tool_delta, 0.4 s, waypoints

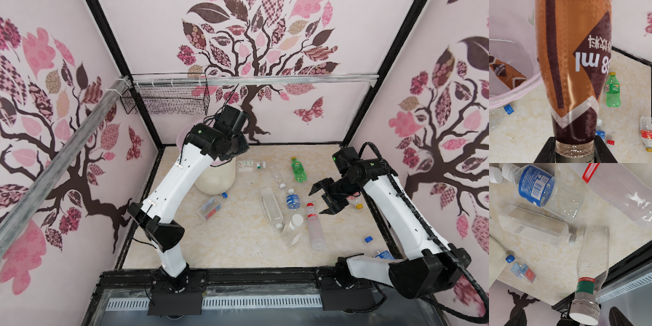R 255 632 358, -40 91 10, 43 29 -86, 65. L -33 502 510, 18 73 65, 90 -39 19, 28. Camera 868, -1 75 66, 100 1 0

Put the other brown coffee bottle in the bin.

R500500500500500500501 L579420501497489471495
